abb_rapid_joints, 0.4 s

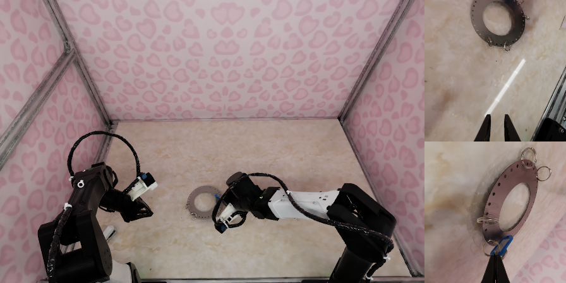R joints 49 101 53 -4 2 -100, 288 16 53, 43 44 -79, 39 70 60, 2. L joints 19 84 54 -69 35 68, 223 278 110, 6 -58 -81, -74 -57 36, 16. Camera -123 56 879, 64 1 -77, -1 -100 -1
T_ROB_R: MoveAbsJ [48.7,100.9,53.4,-4.3,2.0,-99.6], vmax, fine, tool0;
T_ROB_R: g_MoveTo 1.6;
T_ROB_L: MoveAbsJ [18.7,83.6,54.1,-69.1,34.9,68.0], vmax, fine, tool0;
T_ROB_L: g_MoveTo 15.9;

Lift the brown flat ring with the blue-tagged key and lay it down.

T_ROB_R: MoveAbsJ [47.8,103.7,52.8,-2.3,1.9,-99.6], vmax, fine, tool0;
T_ROB_R: g_MoveTo 0.0;
T_ROB_L: g_MoveTo 16.4;
